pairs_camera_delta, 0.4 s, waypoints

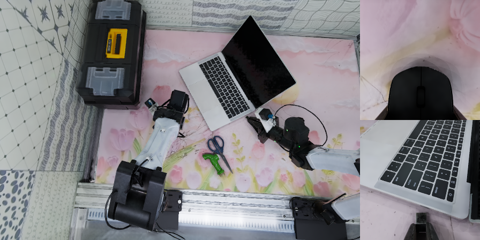R 293 2 844, -60 -45 66, 70 -69 17, 13. L -54 22 823, -18 7 98, 72 -67 18, 57. Camera 836, 0 -24 -97

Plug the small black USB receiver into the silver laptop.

R: position x=+0 y=-3 z=-3 rotation rx=+0.9 ry=-0.1 rz=+0.4 grip=-13 | L: position x=-3 y=-2 z=+2 rotation rx=+1.1 ry=-0.6 rz=+0.9 grip=-11
